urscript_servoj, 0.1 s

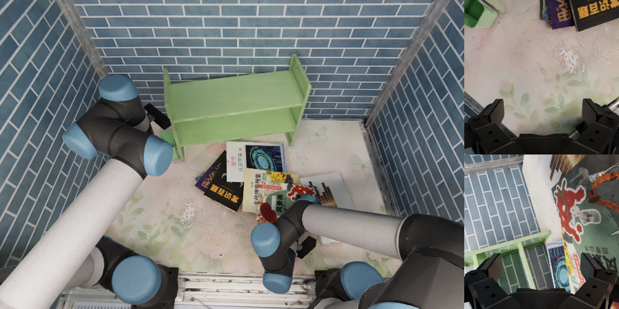R joints -137 -92 144 -21 -213 -50, 260 -161 126, 91 -30 -29, -20 29 -93, 85. L joints -204 -116 116 -89 -90 18, 328 302 305, -3 0 -100, -68 -74 2, 85. Camera -113 29 1000, 55 3 -83, 2 -100 -2
servoj([-2.3909, -1.5994, 2.5194, -0.3673, -3.7203, -0.8786]) # right
rq_move(0) # right
servoj([-3.5678, -2.0265, 2.0230, -1.5463, -1.5778, 0.3221]) # left
rq_move(0) # left

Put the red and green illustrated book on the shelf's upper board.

servoj([-2.2968, -1.5624, 2.5643, -0.2788, -3.8852, -0.9769]) # right
